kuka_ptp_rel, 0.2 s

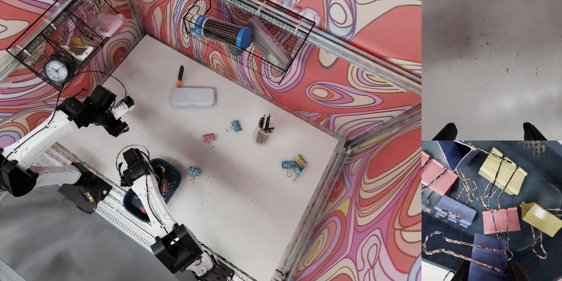R joints 67 111 93 -75 0 -56, 144 19 100, -1 -5 -100, 85 52 -3, 30. L joints -3 75 61 -61 3 12, 265 279 137, 27 -8 -96, -26 -97 1, 56. Camera 156 -215 1037, 26 16 -95, 53 -85 0

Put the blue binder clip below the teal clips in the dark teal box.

R: PTP_REL {A1 0.05, A2 0.08, A3 -2.03, A4 2.21, A5 0.02, A6 0.13}
R: GRIP(0.0)
L: GRIP(56.6)
